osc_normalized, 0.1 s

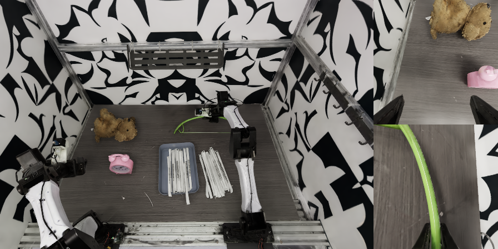R 612 -164 36, 38 54 -75, 89 1 46, 11. L 229 412 187, 69 6 -72, 9 -100 1, 83. Camera -144 -61 894, 63 0 -78, 0 -100 -1

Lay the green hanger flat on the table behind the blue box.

[-0.003, 0.002, -0.004, 0.002, 0.005, -0.001, 1.00, 0.000, 0.000, 0.000, 0.000, 0.000, 0.000, -0.99]
